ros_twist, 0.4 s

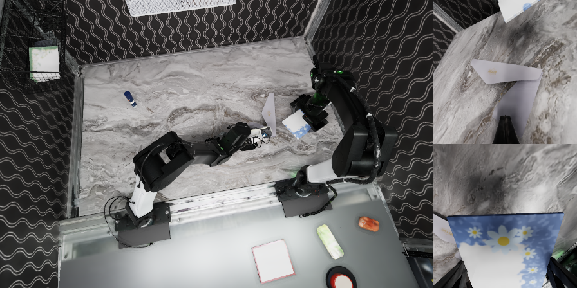R 234 -347 110, 1 3 -100, -91 -42 -2, 90. L 249 -172 57, 48 -73 -49, -84 -22 -50, 0. Camera -111 50 889, 37 -7 -93, -18 -98 0

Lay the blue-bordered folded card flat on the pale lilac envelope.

right_twist: {linear: {x: 0.149, y: 0.145, z: -0.065}, angular: {x: -0.01, y: -0.01, z: 1.11}}
right_gripper: {position: 0.087}
left_twist: {linear: {x: 0.000, y: 0.000, z: 0.000}, angular: {x: 0.00, y: 0.00, z: 0.00}}
left_gripper: {position: 0.000}
